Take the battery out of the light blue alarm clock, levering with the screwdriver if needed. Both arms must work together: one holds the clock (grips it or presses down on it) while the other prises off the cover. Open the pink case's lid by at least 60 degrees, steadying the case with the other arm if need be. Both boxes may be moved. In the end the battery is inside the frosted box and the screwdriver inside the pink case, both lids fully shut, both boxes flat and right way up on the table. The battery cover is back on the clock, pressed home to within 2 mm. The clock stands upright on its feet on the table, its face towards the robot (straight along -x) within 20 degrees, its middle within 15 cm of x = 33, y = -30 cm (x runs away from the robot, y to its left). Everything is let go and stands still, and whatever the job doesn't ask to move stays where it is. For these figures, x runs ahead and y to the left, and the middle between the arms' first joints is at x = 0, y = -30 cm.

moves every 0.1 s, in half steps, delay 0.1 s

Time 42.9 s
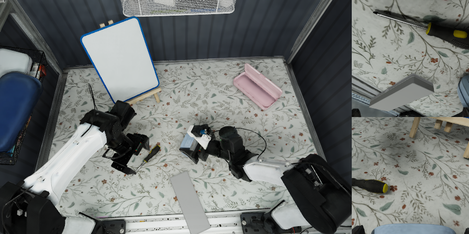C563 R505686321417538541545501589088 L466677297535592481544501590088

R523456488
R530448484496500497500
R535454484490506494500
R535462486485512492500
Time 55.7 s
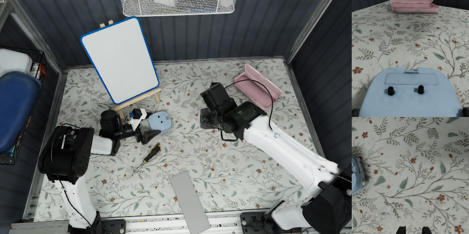C563 R523670336485587546599513509013 L474697344590522539541493409088

R435528518504484503500 L493492517512500501490
R433524522505482504500 L493496517509500500490
R417530528505480504500 L493500517509500500490
R436528520502482504500 L491500516509498500490
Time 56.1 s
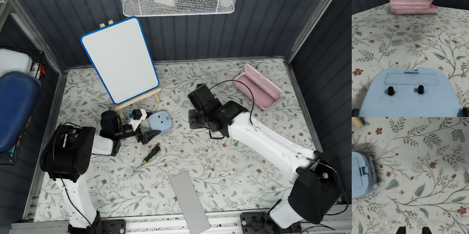C563 R513676340480587545598513517013 L475697344590521538540495409088

R435530518501482502500 L490504515507498501490
R432528518503482501500 L490508515
R422530523504480503500 L490512515
R433530515501482502500 L490512515
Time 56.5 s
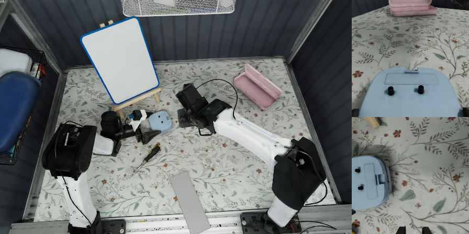C563 R503681343476587544596513525013 L475698344590519538539498408088

R445528511500484500500 L490512515
R454522511501486502500 L490510512
R455518510501488502500 L490510512
R461520507501488502500 L490510512499494503490
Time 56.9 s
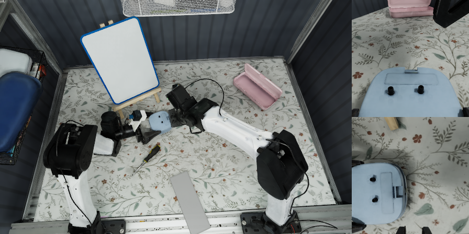C563 R496684346473587542594514531013 L475698344591518538539498408088

R466520504500490500500 L490510512499494503490
R470516502500490500500 L490510512
R473514501500492500500 L490508512497496504490
R475514500500492500500 L492508511497494504490
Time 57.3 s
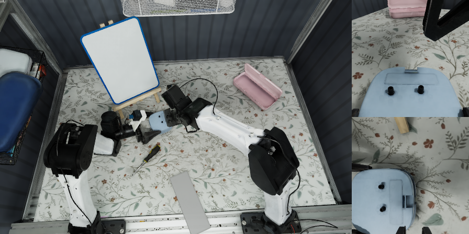C563 R492686347472586542593513535013 L475698345591518537538498408088

R477516499500494500500 L491508509497494504490
R476516501498494501500 L492508506497494504490
R479514500 L492508506497494504490
R486510499 L492508506497494504490
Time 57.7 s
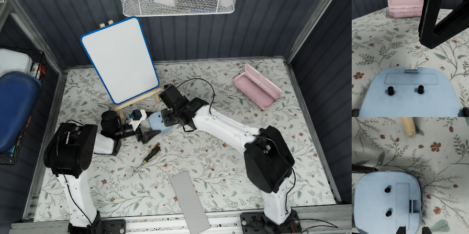C563 R489688348471586541592514537013 L475698345591518537538498408088

R490510494 L492508506
R492508493 L492508506
R492508493 L492508506
R493510495 L492508506
R493508495 L494506506
R496508497 L494506506
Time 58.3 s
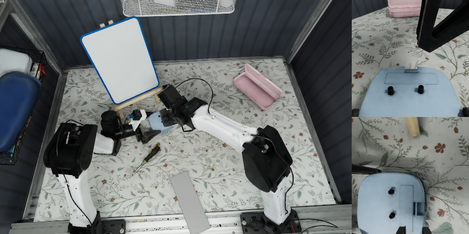C563 R488688347470586540592514537013 L475698345591518537538498408088

L492508506
L492506506
L494508506
L494508506
R496512514 L492506506
R492522523 L492506506
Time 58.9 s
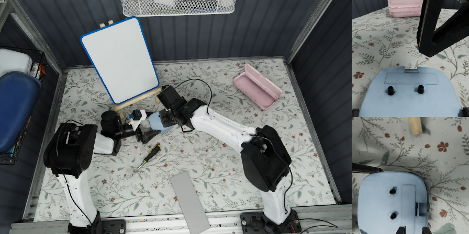C563 R488689347470586540591514538013 L475698345591518537538498408088

R492524523500502500500 L494508506
R497526520 L494508506
R500520518 L492506506
R500510518 L492506506
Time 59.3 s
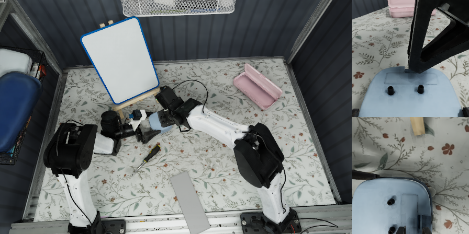C563 R486694349470587539591514538013 L475698345591518537538498408088

R503510514500504500500 L492506506
R505512509 L494506506
R506510508 L494508506
R509514504499504498500 L492508506
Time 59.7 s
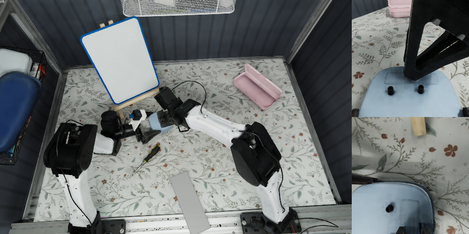C563 R485695350470587540591514538013 L475698345591518537538498408088

R511520503 L492506506
R514522501496504497500 L494508506
R514522501495504496500 L494506506
R515522499495502496500 L492508506
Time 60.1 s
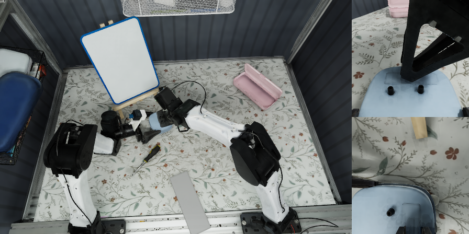C563 R485696350470586540591514538013 L475698345591518537538498408088

R514520497495502496500 L494508506
R515520499495504496500 L494506506
R515520499495504496495 L492506506
R517520498495504496495 L494506506
R514518497495502496494 L494506506
R513516495495502496495 L492506506
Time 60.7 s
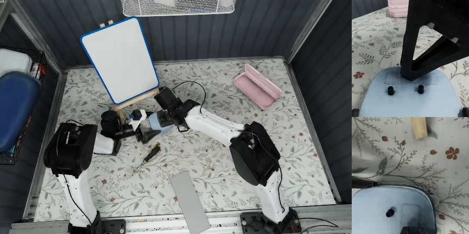C563 R485696351470586540591514538002 L475698345591518537538498408088

R511516494 L494506506
R510514493 L492506506
R510514493 L492506506
R510514493 L494508506
R508514494496500497504 L494506506
R510514493 L492508506
R510514493 L494506506
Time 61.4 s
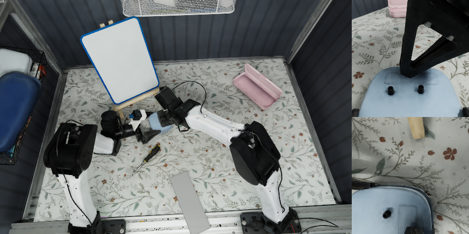C563 R485696351470586540591514538000 L475698345591518537538498408088

R510512493 L494506506
R510514493495500496500 L494508506
R510514493495500496500 L494506506
R510506493 L494506506
R508500494 L494508506
R509494495496502497500 L494506506
R507488496 L494506506
R507482496 L494506506
R505476497497500499500 L494508506
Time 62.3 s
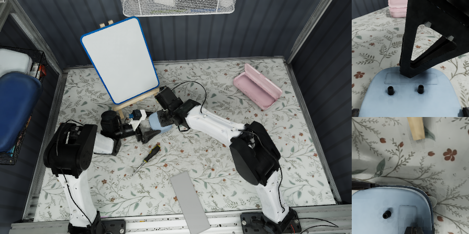C563 R485696351470586541591514538000 L475698345591518538538498408088

R504466498 L494506506
R503458501 L494506506
R503442501 L494508506
R499428507 L494508506
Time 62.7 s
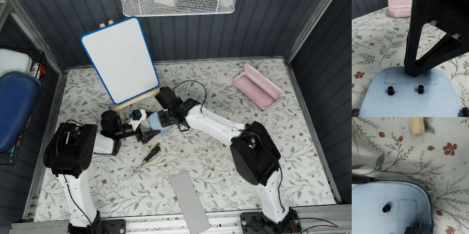C563 R486696349471588537592514538000 L475698345591518538538498408088

R497430511507502505500 L494506506
R493436513508502507500 L494506506
R494446510508502507500 L494506506
R492444511508502507500 L494506506
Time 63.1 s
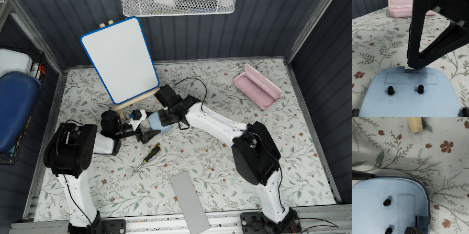C563 R487694349473589536592513537000 L475698345591518538538498408088

R490444515511502508500 L494508506
R490442515512502510500 L494506506
R490446515512502510500 L494508506
R492454511509502509500 L494506506
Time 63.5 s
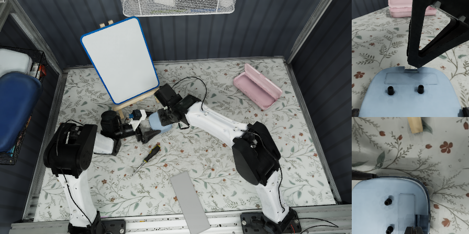C563 R486693349472589536592513537000 L475698345591518538538498408088

R492458511508500507500 L494506506
R493466508507500505500 L494508506
R497482504 L494506506
L494508506
